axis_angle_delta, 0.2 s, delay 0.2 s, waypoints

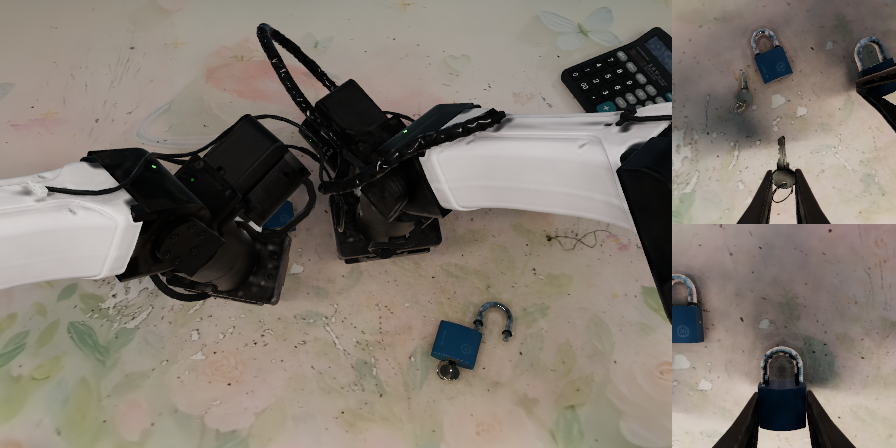R 316 -37 38, 33 10 -94, 19 -98 -4, 37. L 252 86 73, 36 -13 -93, -21 -98 5, 19. Camera -117 -12 716, 56 2 -83, 2 -100 -1

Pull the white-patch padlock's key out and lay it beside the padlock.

right position: -0.2 -0.1 -2.2; rotation: -0.61 0.59 -0.52 1.8; gripper: 0.0
left position: -1.0 0.9 -1.0; rotation: 0.86 0.51 -0.01 4.1; gripper: 1.3
